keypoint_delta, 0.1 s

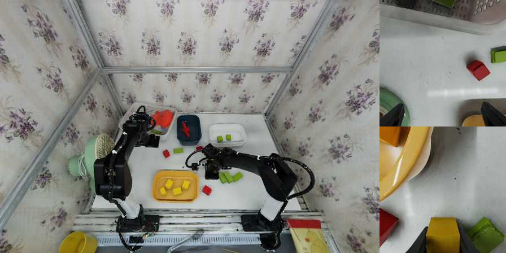R 110 865 360, -25 97 1, 6 0 100, 31. L -227 749 489, 1 97 26, 100 0 -4, 89. Camera 889, 1 77 64, 100 -1 0

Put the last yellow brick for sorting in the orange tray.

R495473495500501530496500469 L500500500500500500500500500
